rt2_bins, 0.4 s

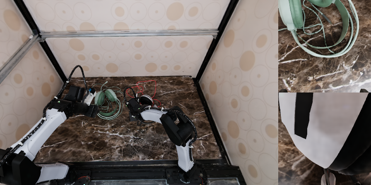R 369 -47 26, 48 8 -87, 16 -99 0, 59. L 321 209 189, 49 -20 -85, -37 -93 0, 72. Camera -130 -54 880, 64 -1 -77, -2 -100 0

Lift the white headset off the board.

0 128 128 128 128 130 127 255 128 128 128 128 128 128 61
